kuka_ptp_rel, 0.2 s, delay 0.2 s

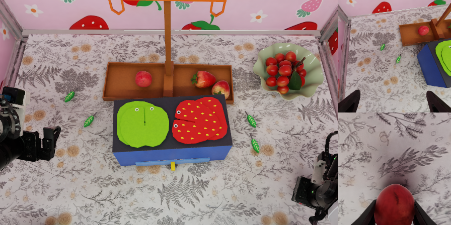R joints -30 56 24 -46 -1 -8, 146 -382 34, 20 -8 -98, -37 -93 0, 49. L joints 7 52 62 -56 11 13, 253 305 263, 70 -11 -71, -17 -99 -1, 96. Camera 5 -6 867, 43 1 -90, 0 -100 -1

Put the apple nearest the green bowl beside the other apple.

R: PTP_REL {A1 -0.09, A2 -1.68, A3 2.41, A4 -4.23, A5 -0.01, A6 -0.10}
R: GRIP(44.6)
